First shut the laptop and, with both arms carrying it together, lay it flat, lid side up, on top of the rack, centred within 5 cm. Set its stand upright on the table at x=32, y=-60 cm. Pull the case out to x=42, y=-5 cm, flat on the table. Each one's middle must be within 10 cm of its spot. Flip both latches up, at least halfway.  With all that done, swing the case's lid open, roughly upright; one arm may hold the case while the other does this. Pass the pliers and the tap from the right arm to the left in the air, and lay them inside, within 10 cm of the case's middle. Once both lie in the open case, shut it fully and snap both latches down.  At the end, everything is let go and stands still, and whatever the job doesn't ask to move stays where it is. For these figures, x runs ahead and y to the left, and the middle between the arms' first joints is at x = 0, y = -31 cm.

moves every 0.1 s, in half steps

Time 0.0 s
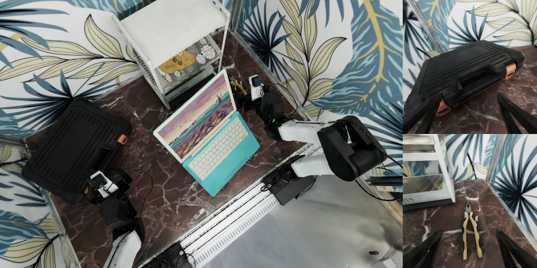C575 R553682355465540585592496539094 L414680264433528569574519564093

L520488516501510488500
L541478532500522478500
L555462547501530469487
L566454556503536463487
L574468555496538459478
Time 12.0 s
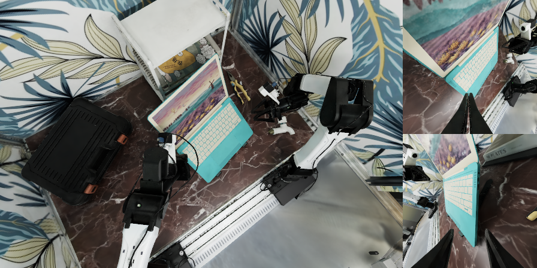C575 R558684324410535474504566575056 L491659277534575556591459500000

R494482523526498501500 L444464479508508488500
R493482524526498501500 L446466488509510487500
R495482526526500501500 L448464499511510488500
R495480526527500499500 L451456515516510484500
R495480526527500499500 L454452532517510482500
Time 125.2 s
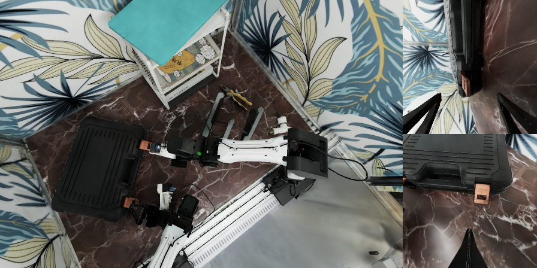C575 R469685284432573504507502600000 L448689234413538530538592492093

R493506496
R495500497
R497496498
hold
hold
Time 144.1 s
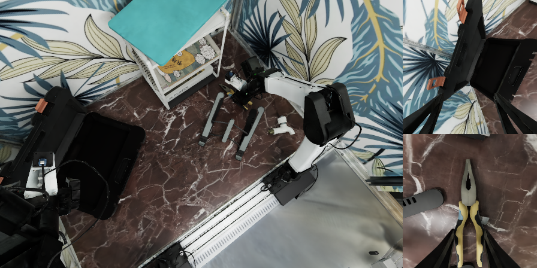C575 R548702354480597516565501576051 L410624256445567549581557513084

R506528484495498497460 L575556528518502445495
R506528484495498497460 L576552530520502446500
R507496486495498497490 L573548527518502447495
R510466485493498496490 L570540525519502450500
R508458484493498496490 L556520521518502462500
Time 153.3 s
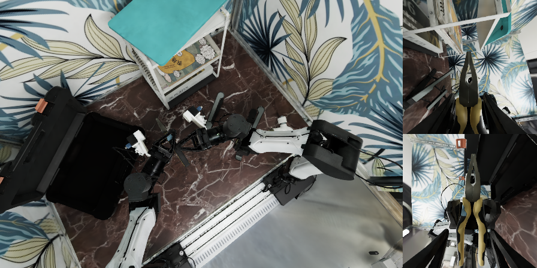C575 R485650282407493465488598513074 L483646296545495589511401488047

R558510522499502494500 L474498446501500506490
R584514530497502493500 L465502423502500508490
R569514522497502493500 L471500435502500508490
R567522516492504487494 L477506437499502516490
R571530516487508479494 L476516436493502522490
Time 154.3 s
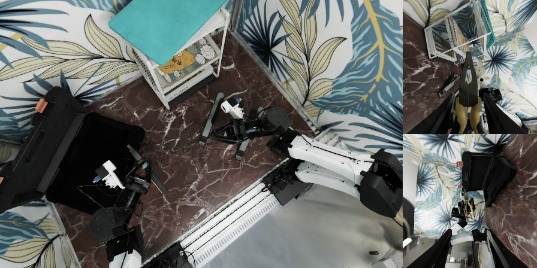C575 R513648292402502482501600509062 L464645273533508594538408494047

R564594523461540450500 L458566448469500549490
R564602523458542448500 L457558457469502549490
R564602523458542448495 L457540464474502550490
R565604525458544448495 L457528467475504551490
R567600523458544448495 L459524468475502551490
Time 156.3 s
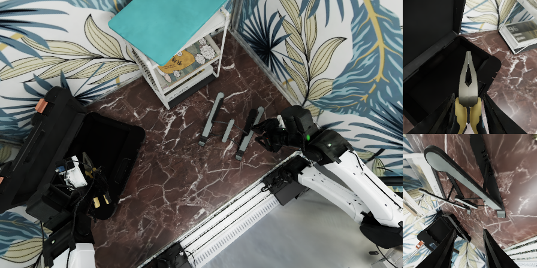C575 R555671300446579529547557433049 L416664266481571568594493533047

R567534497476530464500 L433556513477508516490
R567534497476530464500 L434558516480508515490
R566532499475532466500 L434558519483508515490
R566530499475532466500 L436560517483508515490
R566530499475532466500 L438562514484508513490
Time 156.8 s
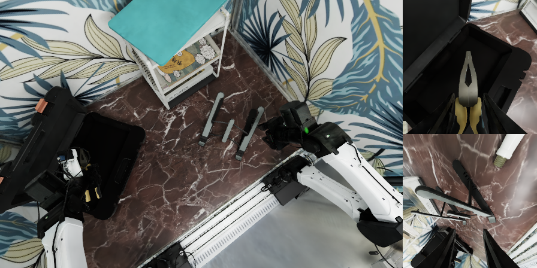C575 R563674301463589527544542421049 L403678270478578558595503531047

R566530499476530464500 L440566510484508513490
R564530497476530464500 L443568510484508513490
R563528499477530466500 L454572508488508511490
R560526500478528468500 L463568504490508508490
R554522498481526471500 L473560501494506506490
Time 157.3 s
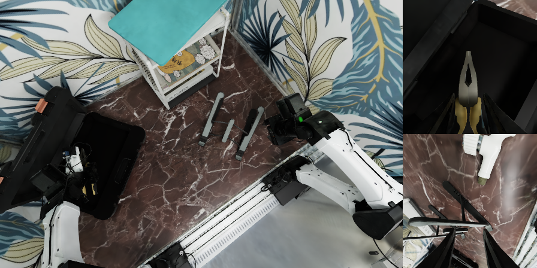C575 R570678304480596521538528412049 L394692271476582551596511527047

R549520495482522473500 L480550501497506505490
R544516491484520477500 L484538502497504505490
R546518492484520477500 L490532501498504503490
R544518491485520476500 L495530497
R544518491482518476500 L499528494
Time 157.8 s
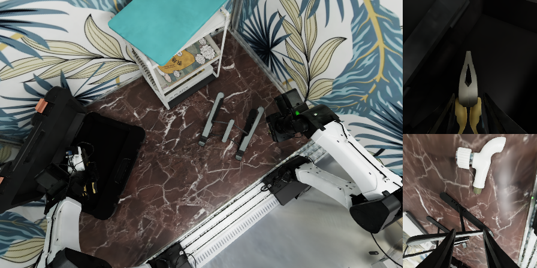C575 R574681307489598518532521408049 L391698273474582552596513526047

R543516490484518477500 L500526493
R543516490484518477500 L502528489
R541514489484518477500 L503532488495502497490
R541514489484518477500 L505534489495502497490
R536510486486514481500 L506530487495502497490
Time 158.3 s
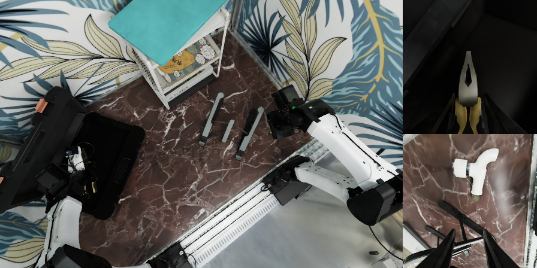C575 R577682308496599515528515405049 L390699273473581552595514526047

R532508481488512482500 L509526487495504497490
R529506478488510485500 L510524485493504496490
R529506478488508485500 L510524485493502496490
R527506477487508487500 L510524485493502496490
R526506479487508487500 L510524485493502496490
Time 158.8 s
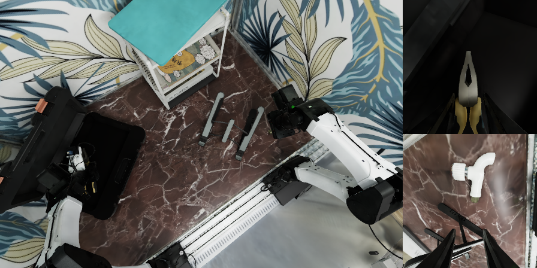C575 R578683308499599514526514404049 L390700273474581552596515526047

R523504480489506488500 L511520488495502497490
R517502485493504493500 L507512493
R511500491496502495500 L505504496
R506500494
hold
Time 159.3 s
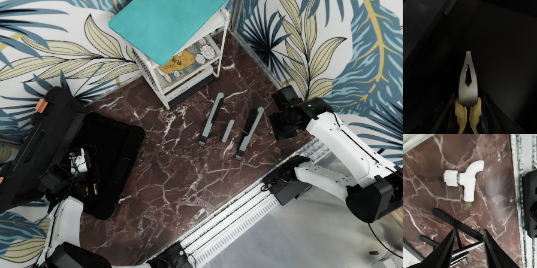C575 R581683306504599510524509403049 L391702271475583550596514525047

hold
hold
hold
R514524507496506495500 L502498501501500498518
R534546513493512488500 L502498501501500498518
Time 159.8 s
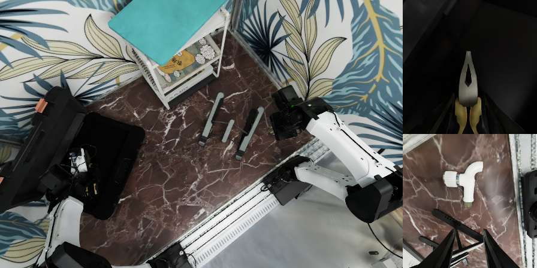C575 R582684306506599509522508403049 L391702271475583550596514525056

R545562516491516484500 L502498501501500498516
R540580515493510486500
R529586517497504491500
R521582519500500493500
R517576518 L507484490
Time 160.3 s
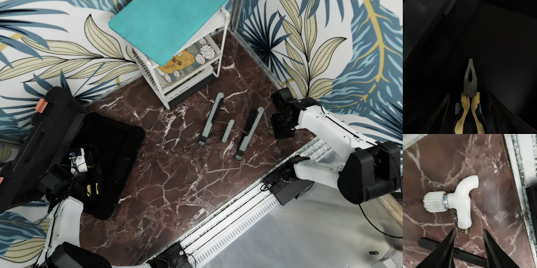C575 R589698308514599501514499401049 L391702272475583551596514525064

R512570518506496499500 L511468481
R508550513507496500500 L516452470
R503532509504496501500 L518440466
R500516507504496501460 L525440466498500496500
R501512503503496499460 L531450465496500492500
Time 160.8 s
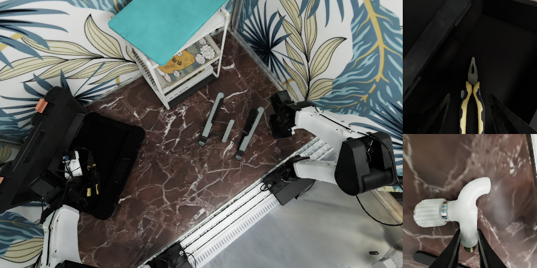C575 R589704310514599504513502401029 L392693267474582552596514526064

R502512497498496499471 L539460463494498487500
R502512497498496499473 L543462464494496484500
R502512497498496499473 L545460465493494481500
R503512495498498499473 L547460466495494479500
R502482497 L544464474496494478500
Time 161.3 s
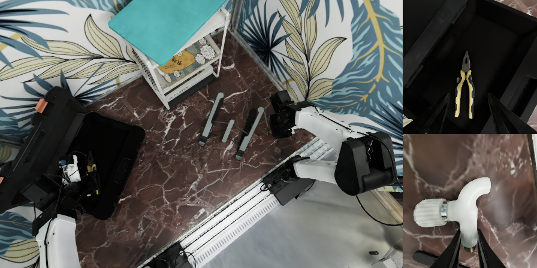C575 R590704310514599504515502401028 L399686262480585549596507527064

R499452497 L538466482497494479500
R499436497 L531468490498494482500
R496412502504496498490 L530470491499494483495
R498404496505492496490 L529470493498494484495
R501400488503490492490 L531468494500494486500
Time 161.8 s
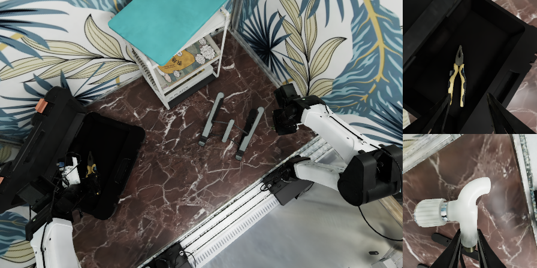C575 R589692312514599509516506401028 L404682260488588547595497531060

R501426484500490493490 L524470497501494488500
R501426484503484488490 L526470498499494487500
R502422487511476483490 L528468497498494484500
R500426493514476486490 L527470499500494486500
R502416497523472484490 L533470498499494483500
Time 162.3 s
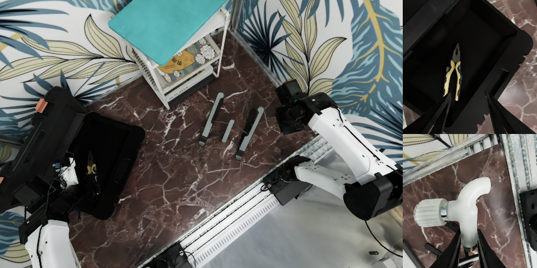C575 R587678312517597518528513405028 L406679259493589546593490535060

R504412493525470481490 L539470500498494482500
R502410497529464478490 L542464502497494479500
R502412501533462479490 L545464501497494479500
R501428506533462479490 L546466500497494476500
R498438511533460479490 L547470498497492476500
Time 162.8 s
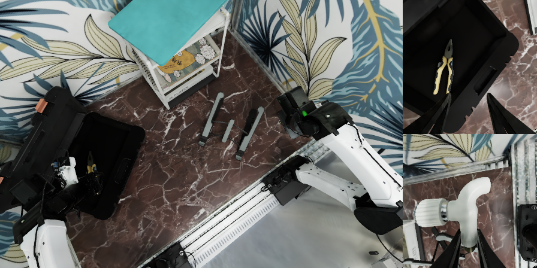C575 R586666312519591538548525416028 L411676259500590545590481538060

R492446519535460480490 L547468498495492475500
R487450523537458481490 L549470499495492475500
R482456527538458482490 L549468499495492475500
R479462527540458483490 L550472500495492475500
R474464531540460483490 L550474500495492472495
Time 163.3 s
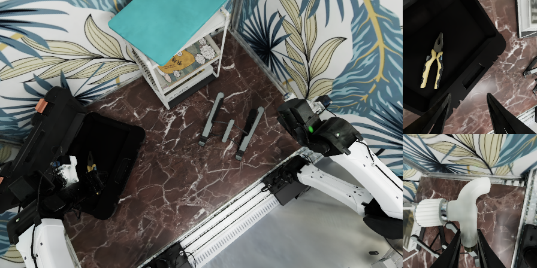C575 R583658314513578561573533441028 L418671260511589543584469544059

R469462532543460483490 L549474499495494472495
R465462534544460484490 L549476499495494472500
R462460532546462485490 L550480500492494473500
R463458530546464485490 L550484500492494473500
R462456528544470488490 L547486502492494476500
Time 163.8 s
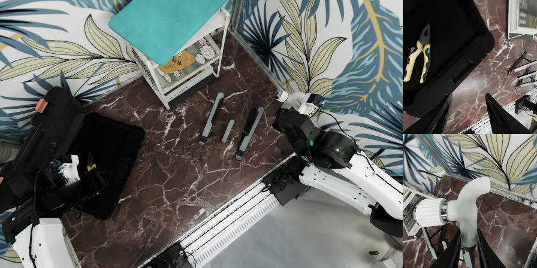C575 R578656317502562578589534470028 L424666261520588543578459547055

R469458525540476491490 L540492501494494477500
R471462522535480495490 L535494502492496480500
R473464518531484497490 L531494501493496481500
R473464515530484498490 L528494502494498484500
R471464514527484499490 L529496500494498484500
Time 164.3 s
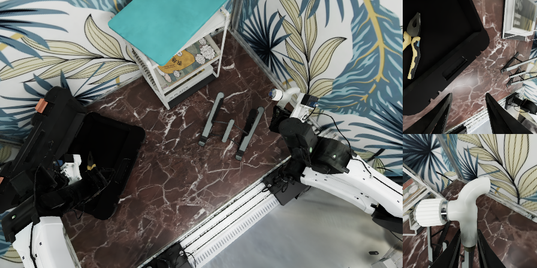C575 R574653319496550586595530487028 L428664261526586543573453550055

R473466511526486501490 L528496502494498484500
R479468510521492504490 L523498501494500487500
R484470509517496507490 L519500501495500489500
R490472508513498509490 L516502498494500491500
R491476506511498509490 L513502499494502494500
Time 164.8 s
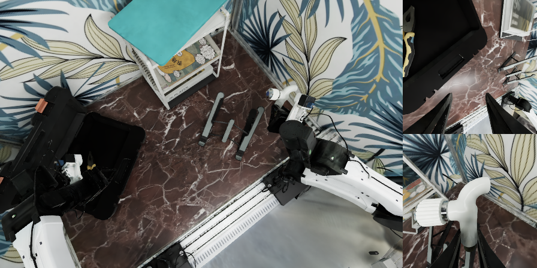C575 R572652320493545589596528494028 L430664262529586543570451551055

R492478504509498508490 L513502499494502494500
R492480504509500508490 L513502499494502494500
R492484504507500507490 L510502499496502495500
R495488504506500506490 L508502498
R497494501
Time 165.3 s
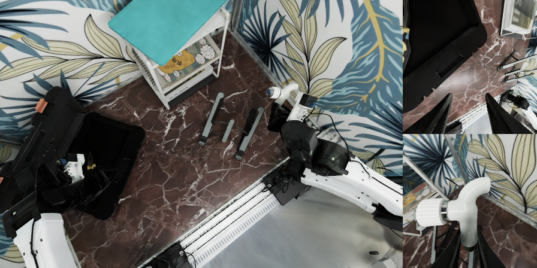C575 R571649321491541591595531495028 L431664262531586541570450551055

hold
hold
hold
hold
R484496502509490494490 L509494504499498494500
R468490500522478488490 L520490506498496489500
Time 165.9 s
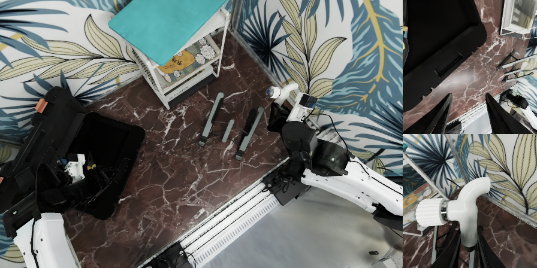C575 R570649321489539591595530498028 L432663262532585541569449552055

R454484500531468482490 L528486509497494483500
R445472499538466482490 L533486508496494478500
R438460502540464483490 L533486508494492477500
R435456500542462485490 L534486506495492475500
R433450499542462485490 L536486507495492475500
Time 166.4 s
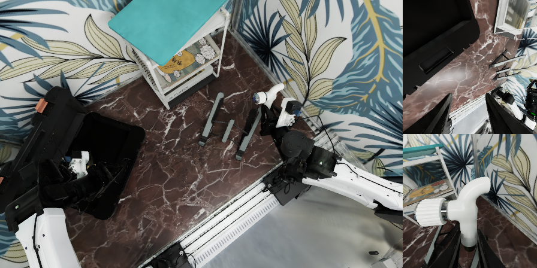C575 R561649321475523594596515522028 L438661264541582541561443555055

R428448493542458485490 L536484507495492475500
R423446489543454486490 L536484507494492477495
R422448486543452486490 L536484507494492477495
R420450483544452484490 L536484507495492475500
R421446481544452484490 L536484507495492475500
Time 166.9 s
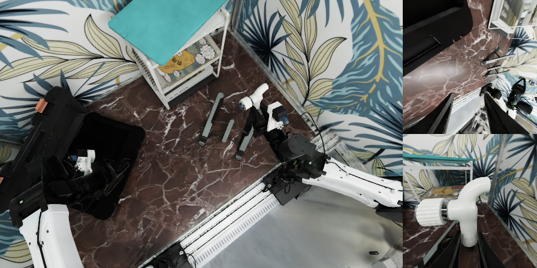C575 R549644319455507589589495546028 L444658266550577541550436559051

R425444476546454485490 L533484508495492475500
R429442474548454486490 L535482509495492475500
R427442468549454487490 L533480508495492475500
R431442466549454487490 L534480506493492474500
R432444462551454488490 L534482506493492474500
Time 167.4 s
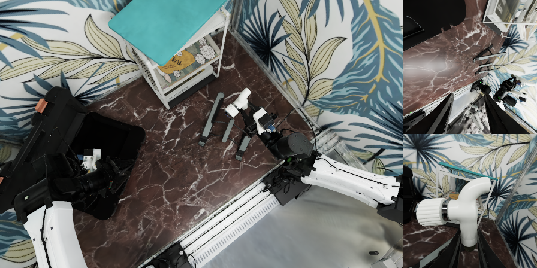C575 R537638317436495576574472561028 L450654268558570541538432562051

R434446458551454488490 L534482506493492474500
R434448455553456490490 L534482506492492476500
R433452453553456490490 L534482506492492476500
R436454452553454492490 L534482506493492474500
R437452453553454492490 L534482506493492474500
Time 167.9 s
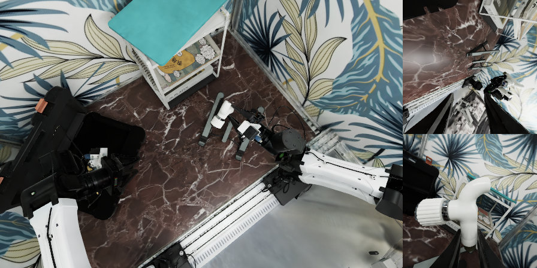C575 R525637312419489558554447566028 L456651270566563541526429566051

R439450452555454496490 L533482505493492474500
R436448448555452496490 L534482503493492474500
R435450449556452499490 L534484503493492474500
R437450450556452499490 L532484502493494474500
R437458453556454499490 L531480504495494475500
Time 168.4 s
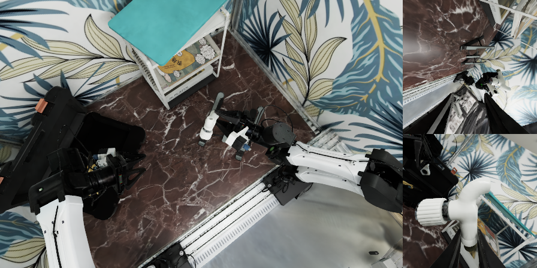C575 R513637306407486532532427560028 L462648271573555541513430570051

R438466456555454496490 L531478504497494476500
R439476459555454496490 L531478504495494475500
R437484460554454495490 L532478502495494475500
R436492462553454492490 L529474503498492474500
R438498463553456492490 L528474502498494474500
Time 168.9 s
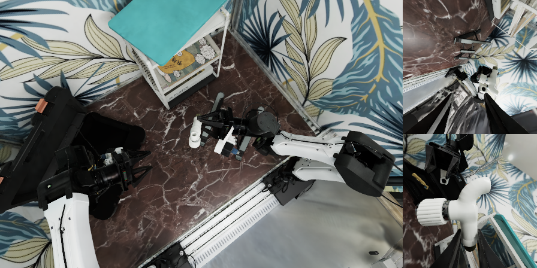C575 R500638300401487505514411543028 L467646273579545541501432573051

R437504468553456492490 L528470502500494476500
R438516470550456490490 L528468502500494476500
R456518475534466492490 L523474498499496483500
R461518476530466491490 L519474496501496484500
R464518478527468492490 L517474497501498484500
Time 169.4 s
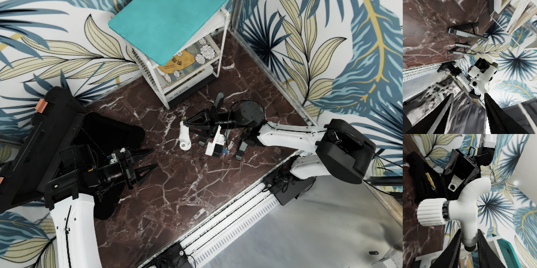C575 R490639297402492483505402520028 L470643274583537542491435575051

R461516483527468492490 L517476497501498484500
R471518485519476493490 L515480496502498489500
R477518484514478493490 L513482494502498489500
R480518484512478493490 L512482493503498492500
R477512484512478493490 L512482493503500492500
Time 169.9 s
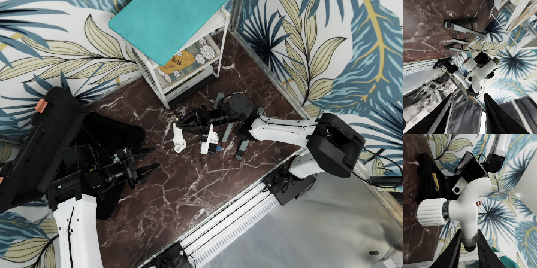C575 R485641297404497474501400508028 L472641275584533543486437576051

R477512484512478493490 L512482493503500492500
R480512484509478494490 L512484493503500492500
R480514484509478494490 L512484493503500492500
R481514485507480493490 L512484493503500492500
R486512486504484493490 L510486492504500493500
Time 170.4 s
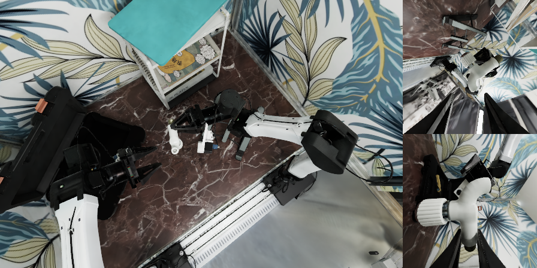C575 R481642295406500467500400500028 L473640275585530543483438577051

R492510487502486494490 L508486491505500496500
R496510488499488494490 L507488490
R497508491498488496490 L506488492
R496506492496490495490 L506488492
R496504492496490495490 L504490493
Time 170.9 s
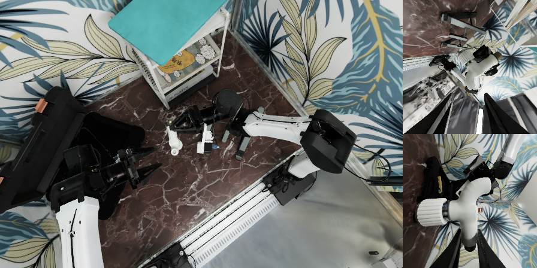C575 R481642295406501465499400499028 L474640275586528543482438576051

R497502493498492496490 L503494495
R501502496498494499490
R501504496
R501504498
hold
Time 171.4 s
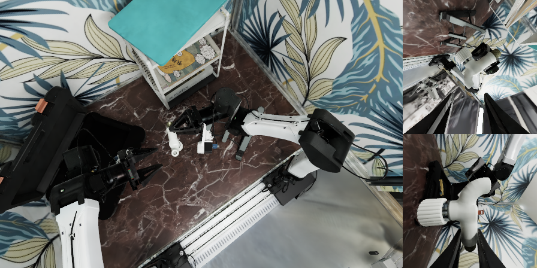C575 R480643294408502461498400500028 L474639274586528543482437575051

hold
hold
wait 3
L525508512504500501500
L551518525511500502500
L550514526512498503500
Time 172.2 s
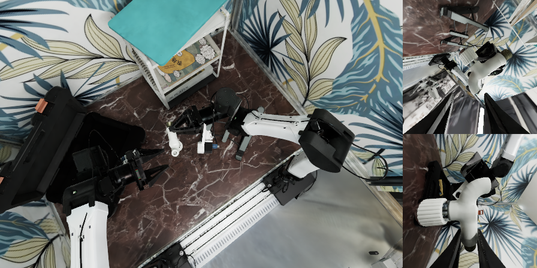C575 R480643294408502461498400500028 L481642273587526541483437576051

L543506541516496506500
L534504554517492507500
L528510552513492509500
L526508547509492508500
L508500539507490507500
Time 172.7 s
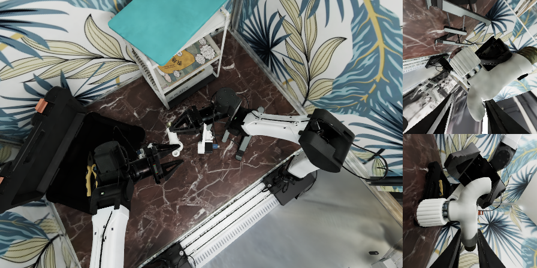C575 R480643294408501460498400500028 L490643278588524541485433573051

L496502531506490506500
L490504522506490506500
L491504518504492505500
L490506515503492507460
L491502513503494507460
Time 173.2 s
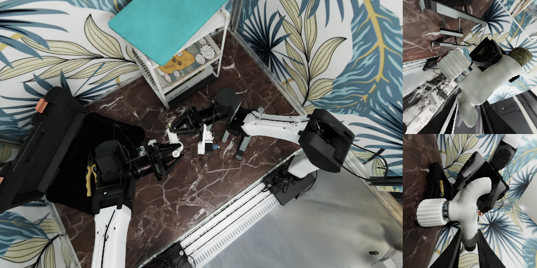C575 R480643293408502461497400501028 L490642280587524544484430570030

R499496504 L493506510499494504467
R499494502 L493510507496494502473
R500494500 L494510506494494501474
R500494500505498503490 L495510504494496501474
R500494500505498503521 L496508502494496501490
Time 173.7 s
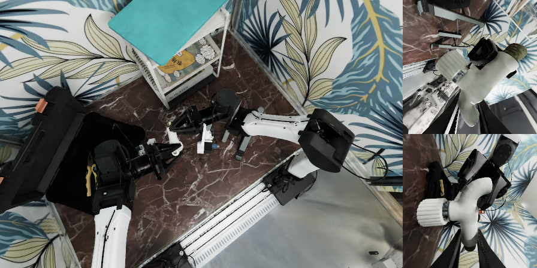C575 R480644294408502462496400503029 L490642281586524545484429569026

R501494498505498503521 L496508502494496501490
R499494497503498502519 L496508502494498501490
hold
hold
L504498498
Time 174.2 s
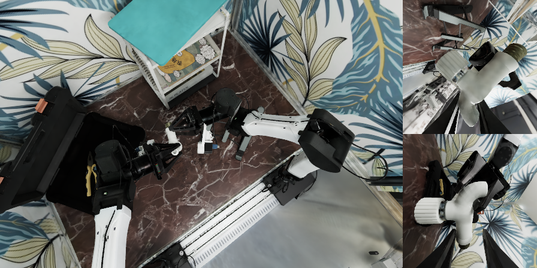C575 R480643294408502462498400500048 L489644282584527546483431571026

R527496513 L487494491
R553496526497502498500 L471488483
R577496532 L458484477
R570500525 L464484478
R572512515484506492492 L465480477511506509490
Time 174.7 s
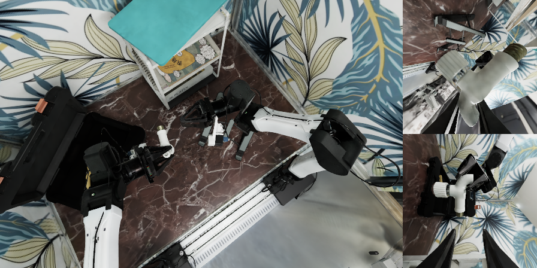C575 R490640300407501464500400498047 L482645279583530547482434573026

R575524514472512484492 L462480474517508518490
R572526512467512480495 L461482479517508521490
R555518515463518480500 L452496482517508533490
R536522507453522476500 L451510484515510542490
R524536504445526470493 L446518483513514549490
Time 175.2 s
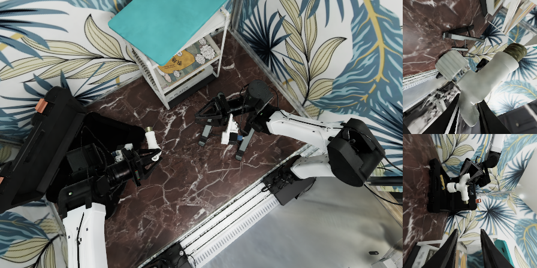C575 R500639303404502472495401512039 L473644277578541547496428569026

R514540507442532468493 L443520481513518552490
R502542511440536467493 L443524481512522554490
R494550508439538466500 L440526482511524555490
R488556507439538466500 L436530484508524556490
R487560508437540465500 L432530486508524556490
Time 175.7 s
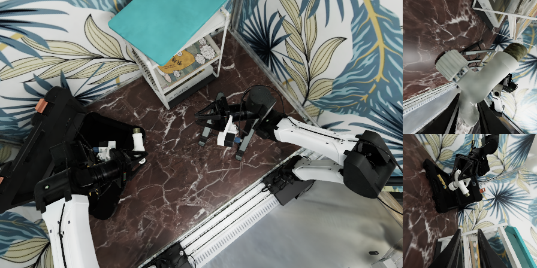C575 R499640303401508487488409539031 L461649275565563542527429565026

R483564508437540465495 L426530491508524556490
R480562508440540464495 L422530494507524555490
R475560505443542467495 L417530498507524555490
R469550506446544469500 L415530498507524555490
R468544505447544472500 L413534500505526557490
